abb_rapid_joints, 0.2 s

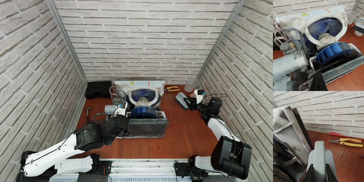R joints -20 79 47 9 -53 -6, 399 -310 224, 80 55 -24, 51 -84 -21, 16. L joints -66 58 73 -55 -41 -28, 200 114 328, 83 -28 -49, -33 -95 -1, 0. Camera -95 53 861, 66 0 -75, 2 -100 2
T_ROB_R: MoveAbsJ [-20.2,79.4,47.5,9.4,-53.1,-6.3], vmax, fine, tool0;
T_ROB_R: g_MoveTo 16.3;
T_ROB_L: MoveAbsJ [-65.9,57.5,72.7,-54.8,-40.7,-27.9], vmax, fine, tool0;
T_ROB_L: g_MoveTo 0.0;

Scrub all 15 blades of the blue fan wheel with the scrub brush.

T_ROB_R: MoveAbsJ [-16.3,85.4,43.1,21.9,-43.9,-6.9], vmax, fine, tool0;
T_ROB_R: g_MoveTo 0.0;
T_ROB_L: MoveAbsJ [-66.0,57.2,72.4,-54.1,-41.1,-28.1], vmax, fine, tool0;
